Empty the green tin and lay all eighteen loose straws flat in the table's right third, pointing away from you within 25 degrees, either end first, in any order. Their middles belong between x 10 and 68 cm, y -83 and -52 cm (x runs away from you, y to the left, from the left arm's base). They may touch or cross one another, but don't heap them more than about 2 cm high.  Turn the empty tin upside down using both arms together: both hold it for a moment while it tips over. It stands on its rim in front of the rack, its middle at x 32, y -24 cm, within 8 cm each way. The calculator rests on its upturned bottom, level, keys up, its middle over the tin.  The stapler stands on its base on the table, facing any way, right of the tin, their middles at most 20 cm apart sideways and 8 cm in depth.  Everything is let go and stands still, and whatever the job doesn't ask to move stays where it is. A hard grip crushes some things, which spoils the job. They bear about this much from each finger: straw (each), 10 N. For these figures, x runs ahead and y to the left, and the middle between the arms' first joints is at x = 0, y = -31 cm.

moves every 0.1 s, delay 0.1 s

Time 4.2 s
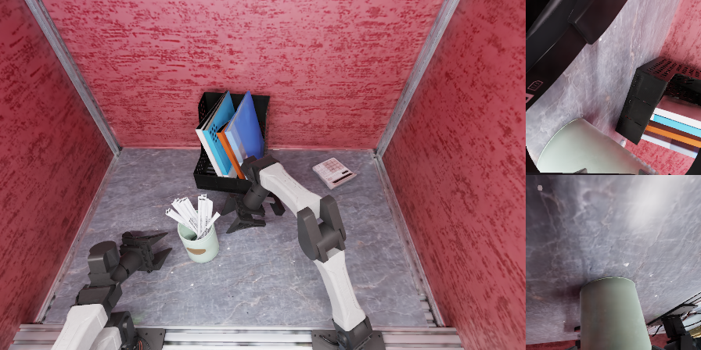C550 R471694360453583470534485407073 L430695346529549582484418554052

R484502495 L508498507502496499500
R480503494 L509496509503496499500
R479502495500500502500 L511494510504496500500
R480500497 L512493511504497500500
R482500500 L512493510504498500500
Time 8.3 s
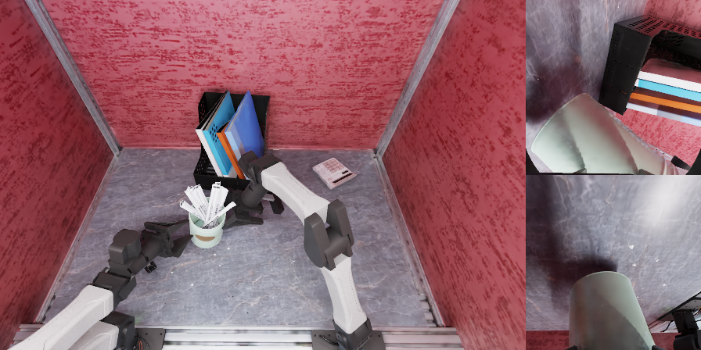C550 R471686360450585482526495404074 L448685353545534582486412545053

R495463485513491517500 L537454496527522492500
R495463485513491517500 L536454495527521492500
R496463484514490518500 L535454494527522493500
R496464484514490518500 L535455493527522493500
R497464484514490518500 L536456493527522493500
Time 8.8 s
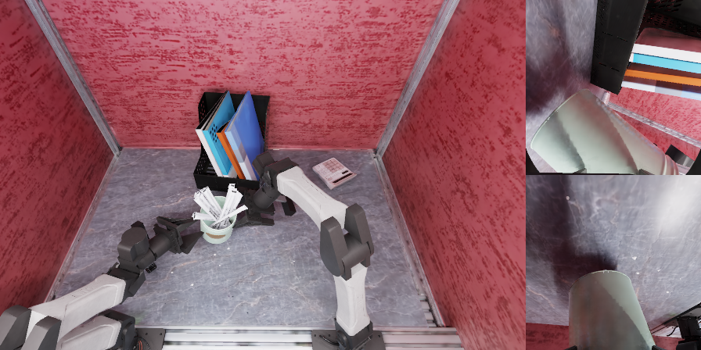C550 R480684361447584492522505403074 L457684354559523578488408537053

R499464485515490518500 L536457494528522494500
R501464485516490518500 L537458495528523494500
R502462487517490519500 L538458496528523495500
R505460488518489519500 L540459498529524496500
R507460488519489520500 L541461499530524496500
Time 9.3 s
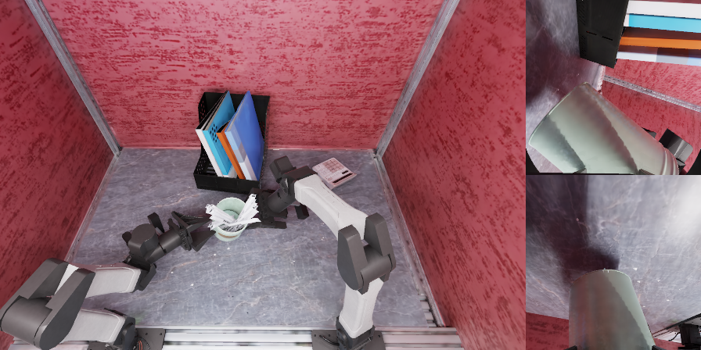C550 R490683361443582503519516403074 L467683355573512567491404527053

R511462487520488520500 L544464500530525497500
R514463485521487521500 L546467499530525497500
R517465483521485521500 L548469500531524498500
R519466481522483520500 L549472501531523498500
R520469479522482519500 L550474502531522498500
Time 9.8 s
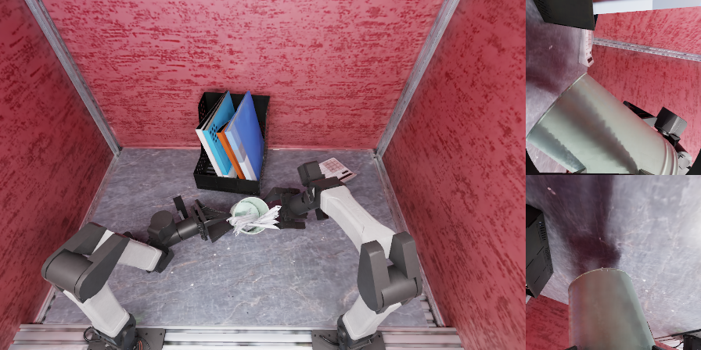C550 R506681362438576518516535408074 L483681357589501545496401511053

R521472477522481518500 L551476502532520498500
R522476476522479517500 L552477501532518497500
R522479474522478515500 L553479501532516497500
R521482474521478513500 L552480500533514496500
R521485473520478512500 L552480498532513495500
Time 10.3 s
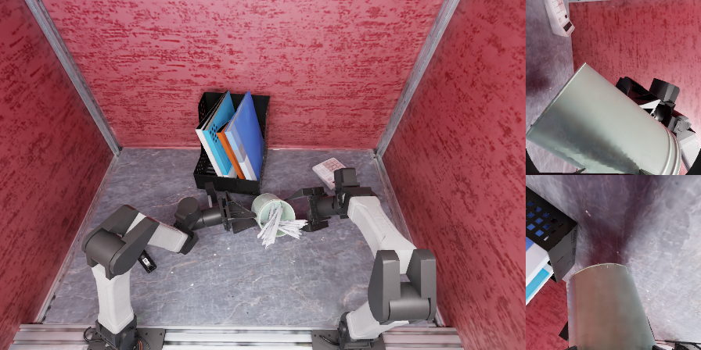C550 R524679362431566530518556419074 L501682357598494520497401487053

R518488473518479510500 L549480496531511495500
R516491472516479508500 L547482495530510494500
R514494473514480506500 L545483495528508493500
R513497475512481505500 L544483498527506492500
R512497477511481503500 L543481499527503491500
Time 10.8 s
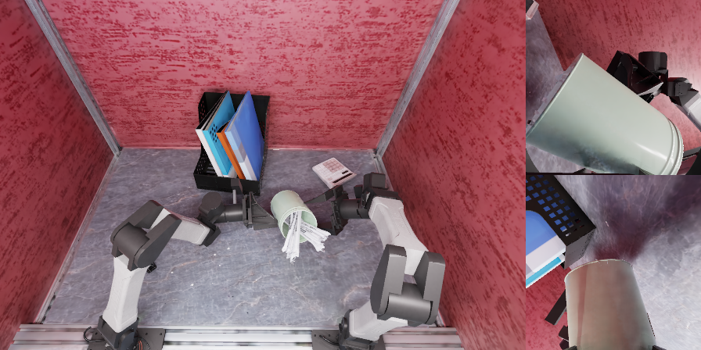C550 R538679360427559535528572436074 L516685355600491502493407465053

R512498477511481502500 L543478500528501489500
R512499476511482501500 L543478501528500488500
R513501476510483500500 L544477501529499487500
R514502476510483499500 L545477501530499486500
R514503477511483498500 L546476502531498486500
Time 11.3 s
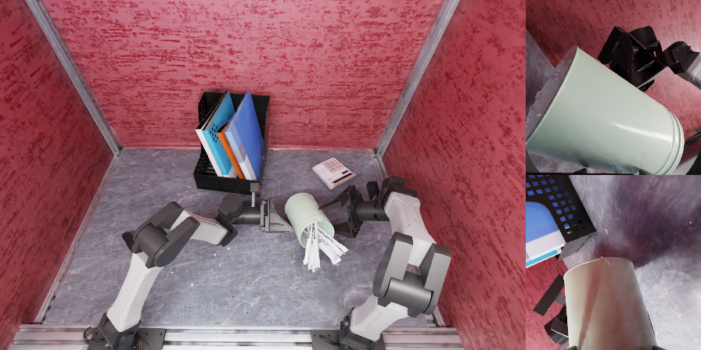C550 R550681357427558535540579454074 L529690352599490492487415448053

R516504477512484497500 L547475503533498485500
R517506477513485497500 L548474502535498485500
R518507477514486496500 L549472502537498485500
R518508478515486496500 L549470501538499485500
R515507479516488497500 L546467500540499484500
